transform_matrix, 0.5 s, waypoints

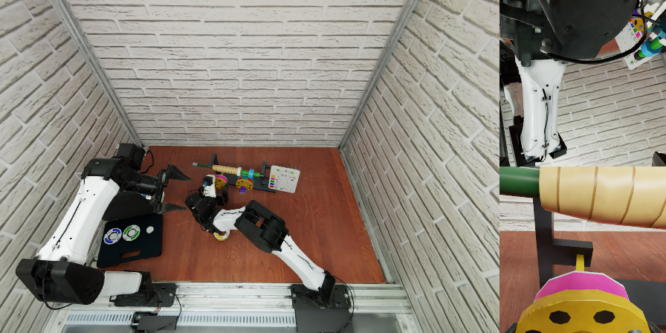R 416 84 98, 96 -22 -14, -21 -97 11, 76. L 242 153 305, 10 -82 -56, 98 -2 21, 93. Camera -112 -58 881, 63 0 -78, 1 -100 0
right matrix: 0.160 -0.209 0.965 0.416 0.075 -0.972 -0.223 0.084 0.984 0.108 -0.140 0.098; gripper: 0.076
left matrix: 0.189 0.977 0.103 0.242 0.570 -0.024 -0.821 0.153 -0.800 0.214 -0.561 0.305; gripper: 0.093

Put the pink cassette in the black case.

right matrix: 0.164 -0.202 0.966 0.392 0.086 -0.972 -0.218 0.086 0.983 0.119 -0.142 0.099; gripper: 0.069
left matrix: 0.189 0.976 0.103 0.242 0.570 -0.024 -0.821 0.153 -0.800 0.214 -0.561 0.306
